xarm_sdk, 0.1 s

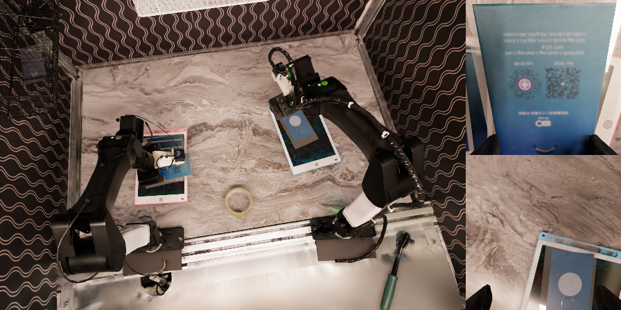R 395 -146 130, 40 18 -90, 44 -90 1, 88. L 218 269 70, 2 -18 -98, -99 -14 1, 75. Camera -25 36 918, 31 -1 -95, -7 -100 -2
right.set_servo_cartesian([395.4, -145.6, 129.9, 179.4, -25.9, 26.3])
right.set_gripper_position(809)
left.set_servo_cartesian([217.5, 269.4, 70.0, 179.4, -10.7, -81.9])
left.set_gripper_position(691)

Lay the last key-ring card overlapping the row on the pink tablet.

right.set_servo_cartesian([372.3, -181.3, 94.9, 179.9, -12.0, 25.4])
right.set_gripper_position(850)
left.set_servo_cartesian([211.4, 297.9, 64.8, 186.9, -9.9, -91.1])
left.set_gripper_position(570)
